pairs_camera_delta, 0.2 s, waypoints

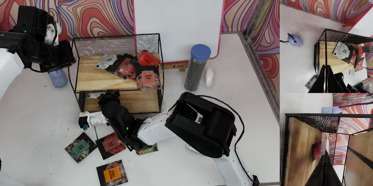R -129 17 854, -46 -54 70, -13 -74 -66, 4. L -214 -102 740, 29 1 96, 93 -26 -28, 4. Camera 790, -1 -57 -82

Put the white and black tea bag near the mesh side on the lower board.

R: position x=+0 y=+7 z=+24 rotation rx=-4.2 ry=+2.6 rz=-1.2 grip=-4 | L: position x=+0 y=+5 z=-1 rotation rx=-1.8 ry=+0.2 rz=+0.3 grip=-4
